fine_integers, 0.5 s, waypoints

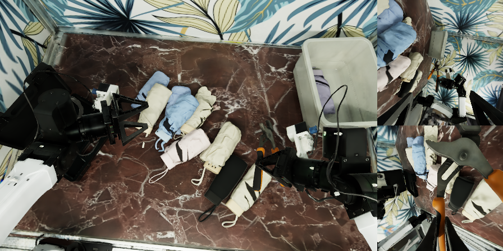R 267 -166 180, 22 65 -73, -23 -69 -69, 14. L 350 132 213, 37 -90 -21, 24 -13 96, 92. Camera 149 4 764, 32 3 -95, 9 -100 0
26674,-16649,17964,-23568,3843,-1615,1396,35023,13197,21336,17166,4944,1590,9199

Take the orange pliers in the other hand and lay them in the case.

30431,-7558,22560,-19478,2514,-1865,0,35353,10609,24603,15671,2591,2280,9194
